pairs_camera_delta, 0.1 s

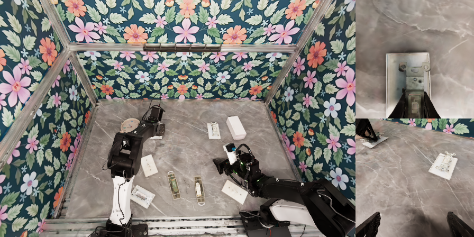R 222 191 926, -46 -30 83, 86 -39 34, 91. L -117 70 1076, 2 13 99, 100 1 -2, 20. Camera 923, 2 -61 -79

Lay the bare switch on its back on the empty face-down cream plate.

R: position x=+0 y=+0 z=+0 grip=+1 | L: position x=-7 y=-6 z=+10 rotation rx=+1.7 ry=-2.0 rz=-0.3 grip=-20
